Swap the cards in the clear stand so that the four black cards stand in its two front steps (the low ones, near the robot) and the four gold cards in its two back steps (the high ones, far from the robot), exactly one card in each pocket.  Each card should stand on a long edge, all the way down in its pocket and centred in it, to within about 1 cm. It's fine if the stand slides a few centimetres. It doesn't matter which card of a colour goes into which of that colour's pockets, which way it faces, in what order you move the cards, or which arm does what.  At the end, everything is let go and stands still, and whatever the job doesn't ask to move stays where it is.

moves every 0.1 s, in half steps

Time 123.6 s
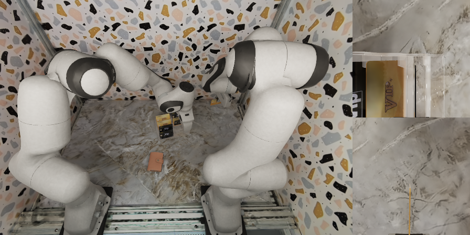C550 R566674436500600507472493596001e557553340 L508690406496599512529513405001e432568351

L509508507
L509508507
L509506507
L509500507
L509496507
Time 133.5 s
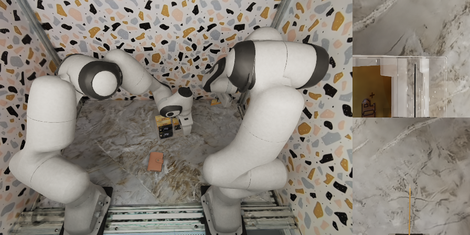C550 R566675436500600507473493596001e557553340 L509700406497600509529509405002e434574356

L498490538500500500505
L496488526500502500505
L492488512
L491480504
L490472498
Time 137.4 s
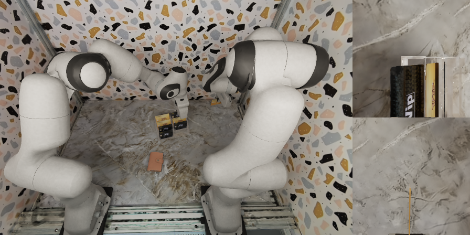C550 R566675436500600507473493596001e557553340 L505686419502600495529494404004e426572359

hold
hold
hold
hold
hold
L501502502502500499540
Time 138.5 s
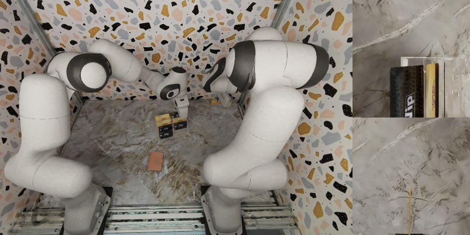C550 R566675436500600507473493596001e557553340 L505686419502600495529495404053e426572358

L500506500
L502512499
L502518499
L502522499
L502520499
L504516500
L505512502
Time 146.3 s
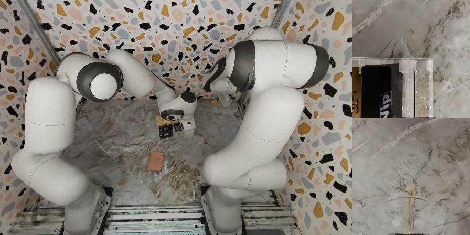C550 R566674436500600507473493596001e557553340 L511698401496599515528516405001e437571352

L507534506490502498499
L507532506490502498499
L509524507492502497499
L510522504495502498499
L510520504495502498499
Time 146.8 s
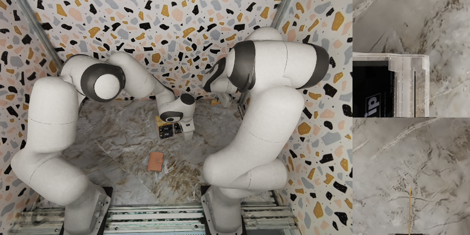C550 R566674436500600507473493596001e557553340 L511702400496599513528513405001e437573353

L510518504
L509514501
L510510498
L508508499
L508506499
L508506499
L508506499
L509506501
L507506501
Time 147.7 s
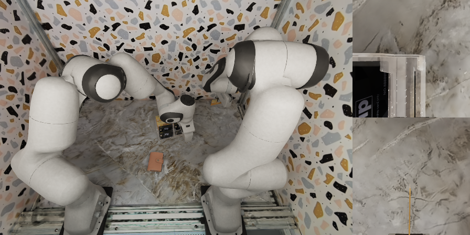C550 R566674436500600507473493596001e557553340 L511704399497599512528512405001e438574354

L507504501
L508504503
L506502504
L505500502
hold
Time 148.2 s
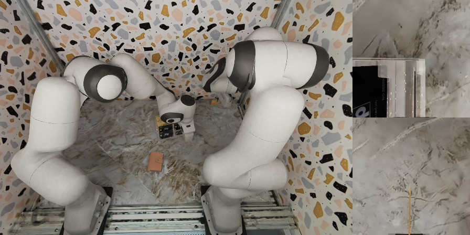C550 R566674436500600507473493596001e557553340 L512704399497599511528512405001e438575355

hold
hold
hold
hold
hold
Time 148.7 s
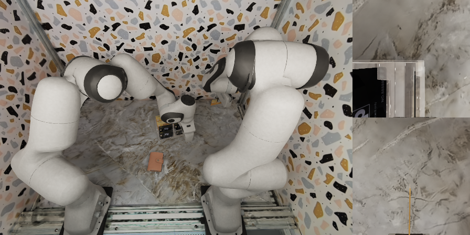C550 R566674436500600507473493596001e557553340 L512704399497599511527511404001e438575355

hold
hold
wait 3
L497498499500500500514
L497498499500500500507
L497500514500500500506
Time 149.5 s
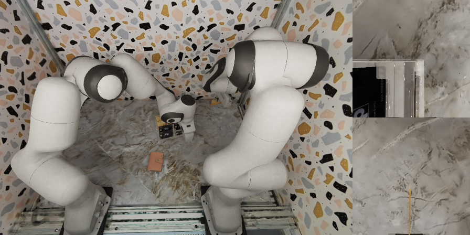C550 R566674436500600507473493596001e557553340 L512705399497599511527511404007e438575355

L497502529500498500500
L497500534500498500505
L495498535500498500505
L491496521500498500505
L490496507
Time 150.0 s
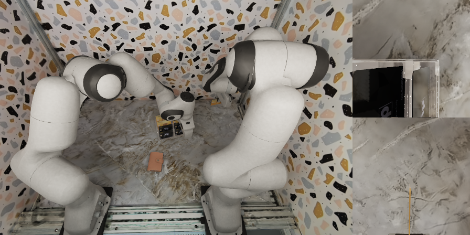C550 R566674436500600507473493596001e557553340 L511703403497599511528511405004e437575355

L490486498
L491474493
L491450493
L489426494
L484402494497500499500
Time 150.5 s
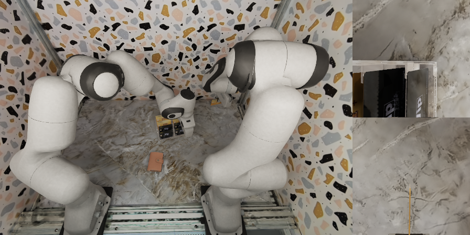C550 R566674436500600507473493596001e557553340 L512699403497600509529509405004e435573354

L480388489495500498500
L475404487495500498500
L449418487496500500500
L426432484496500500500
L419446482
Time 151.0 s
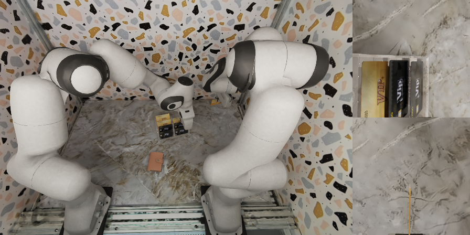C550 R566674436500600507473493596001e557553340 L508684402499600504529504404004e428565349

R471498493497500499499 L403458487
R442496485495500498499 L393468489
R420494480493498499499 L389474490
R402492474491498499499 L388478491506500500500
R401488470491498499499 L386478492508500499500
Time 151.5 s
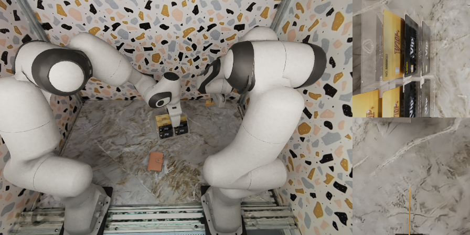C550 R555674434501600506472495596001e555552338 L492680403499600502528502404004e421558342

R407488470491498499499 L388478491509500501500
R411488468491500499499 L387476489509498501500
R411490468489500500499 L387474489509498501500
R413490469488500498499 L391474489509498501500
R411492470488498498499 L390474492509500501500
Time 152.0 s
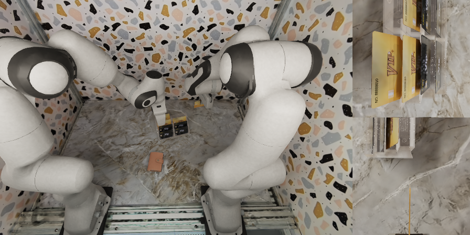C550 R538673429501600501472499596001e551551335 L474678403499600503529503404004e415552334

R410492473490498498499 L390474492509500501500
R411492475490498498499 L391476494509500501500
R409490475490500498499 L419480493510498502500
R407490476488500498499 L447484492510498502500
R412488481490498498499 L473486492509498501500
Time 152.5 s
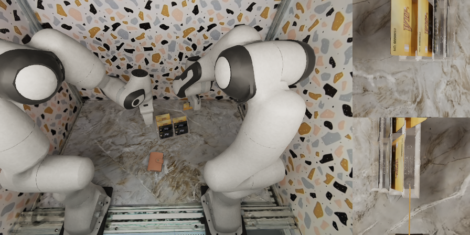C550 R521672423502600497472504596001e548551334 L460675403498600504529504404004e413549326

R411494485491498499499 L486488493508500499500
R415500490491498499499 L489490494506500500500
R423506493491500499499 L489492494506500500500
R438510498491500499499 L489492494
R457524507491500499499 L491492495
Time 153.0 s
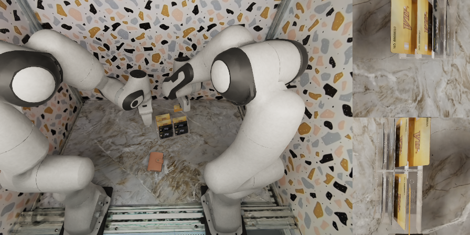C550 R508671419503600495471505596001e545551333 L459675402499600506528506404004e413549324

R473534514491500499499 L493494499
R482542519491500499499 L497496499
R483542520494500500499
R483540522 L503502501
R483536522 L504504500
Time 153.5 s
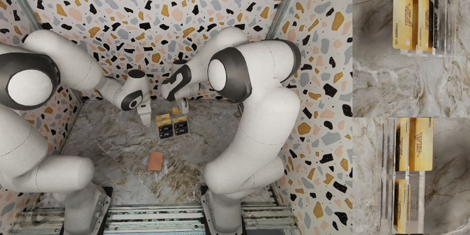C550 R507676418503600493471508595001e544552336 L458674402498600507529508404004e413548322

R483534522 L505504502
R483532522 L505504502
R483528522 L503504503
R483522520 L503504503
R484518520 L503504503
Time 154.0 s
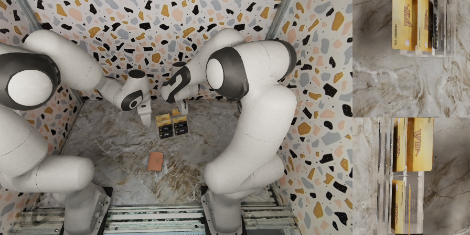C550 R507678419503600493471508595001e543553339 L458674402498600507528508404004e413548322

R484514520 L503504503
R484514520 L503504503
R484514520 L503504503
R487514516 L503504503
R492512512 L503504503
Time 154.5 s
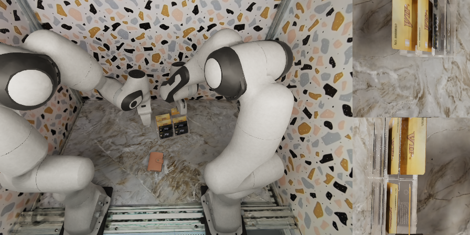C550 R505680421503600492471508595001e543554341 L458674402498600507528508404004e413548322

R497508508 L503504503
L503504503
R504496498 L503502503
R505492496
R504492494
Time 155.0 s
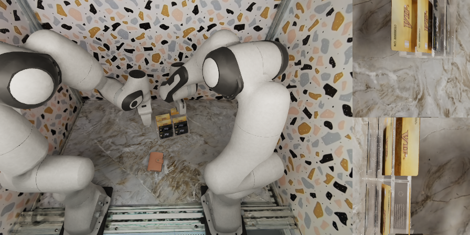C550 R504681422503600492471509595001e542556343 L458674402499600507528507404004e413548323

R504492494
R504492494
R504492494
R504492494
R502494495
R502496495
R502498495
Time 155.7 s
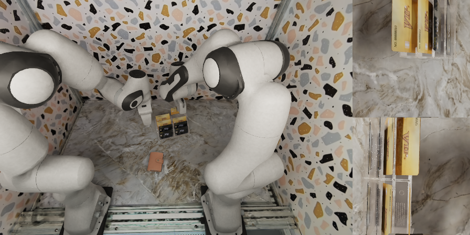C550 R504680422503600492471509595001e542555342 L459674402499600507528507404004e413548323

R502502495
R502502495
R502504495
hold
hold
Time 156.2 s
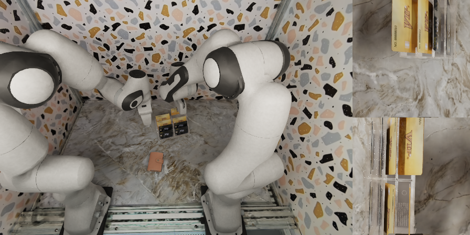C550 R505680421503600491471509595001e542555342 L459674402499600507528507404004e413548323

hold
hold
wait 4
R500506504500502500499
R500512504500504500499
R500518504
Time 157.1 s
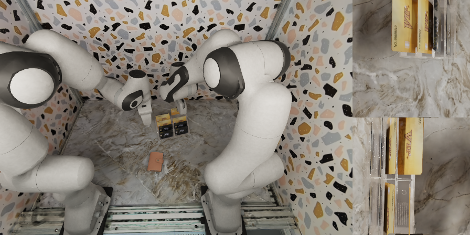C550 R505680421503600492471509595001e542555342 L459674402499600507528507404004e413548323

R499524503
R500528496
R501532491
R501530491
R498532496
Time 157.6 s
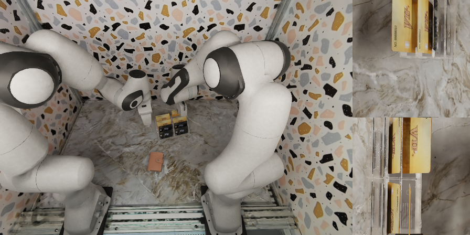C550 R506683419503600492472508596001e542555342 L459674402499600507528507404004e413548323

R496534502
R494532507
R496532506
R497532503
R498530501
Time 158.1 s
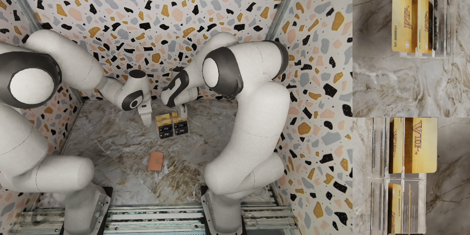C550 R506686418503600492472508596001e542556343 L459674402499600507528507404004e413548323

R499526498
R500520496
R499516498
R498514501
R497512503
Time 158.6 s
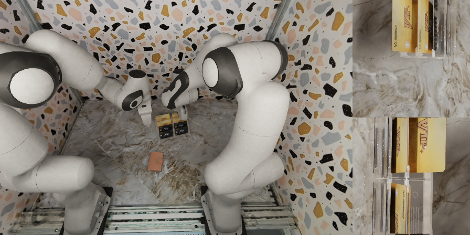C550 R506687417503600492472508596001e542556344 L459674402499600507528507404004e413548323

R497512503
R497512503
R497510503
R498508505
R498506505
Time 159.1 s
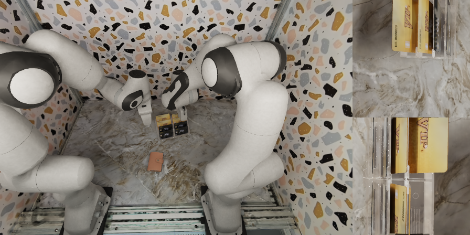C550 R506688417503600492473509596001e542556344 L459674402499600507529507404004e413548323

R498502505
R499498507
R497496508
R498496505
R497498503
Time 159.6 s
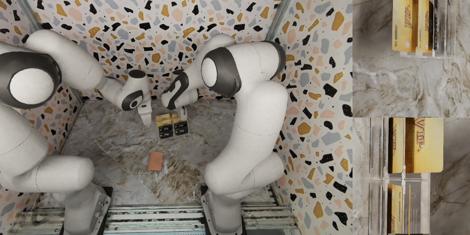C550 R506688418503600492473508596001e541557345 L458674402499600507529507404004e413548323

hold
hold
hold
hold
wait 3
R502498499498500501514
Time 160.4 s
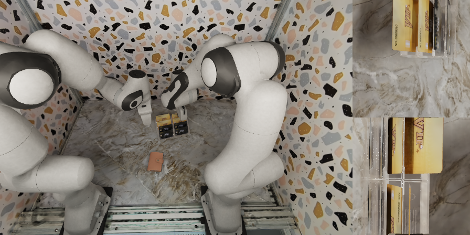C550 R506689418503600492473509596001e541557345 L458674402498600507528507404004e413548323

R503498497498500501508
R498498510500500500507
R493500525
R491496530
R492496532
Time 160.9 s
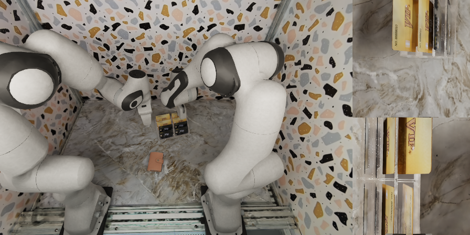C550 R505688420503600492473509596005e541557346 L458674402498600507528507404004e413548323

R496494517
R502492504
R506482493
R507472486
R506448493
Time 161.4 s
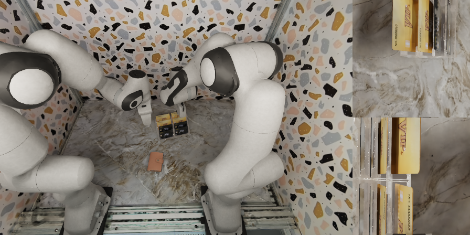C550 R505687421503600491473510596005e541557346 L458674402498600507528507404004e413548323

R502424499
R502430499
R501446497
R501468491
R499486487
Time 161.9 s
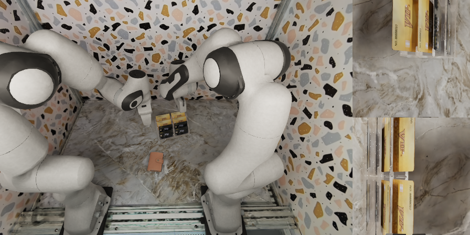C550 R505678423504600492473509596005e542555342 L458674402498600507528507404004e413548323

R499492487
R499494487
R499494487
R502494488
R502494488
R502494490
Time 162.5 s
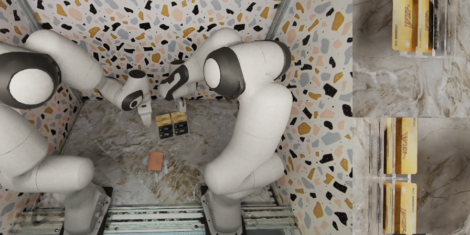C550 R505678422504600492473509596005e542555341 L458674402498600507528507404004e413548323

R504494494
R503496497
hold
hold
R497504503
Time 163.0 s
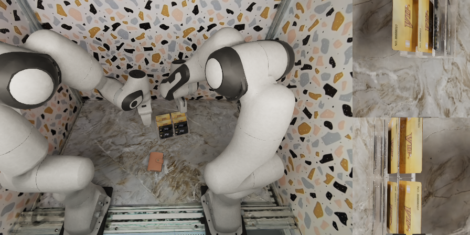C550 R505677421503600492473509596005e543554340 L458674402498600507528507404004e413548323

R497504503
R497504503
R497504503
R497504503
R497504503
R498504505
R498504505
R498504505
R498504505
R499504503
R506484484505500502540 L500486500500500500540
R514464466510500504540 L500472500500500500540
R522448449515500505540 L500462500500500500540
R523446447514500503538 L501462502500500500538
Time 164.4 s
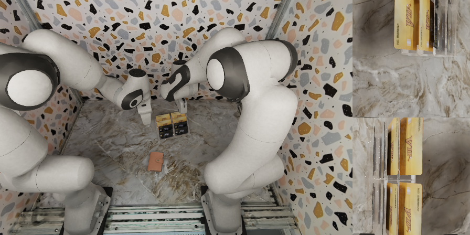C550 R505675419501600495473505596060e544552337 L458672402497600507528508404059e413548321

R525442442513500501527 L504462498499500498527
R524446444512500502509 L506466498498500496510
R524452449512500502500 L507470495
R523460456510500502500 L507474497498500494500
R520466461510500502500 L507476497498502494500
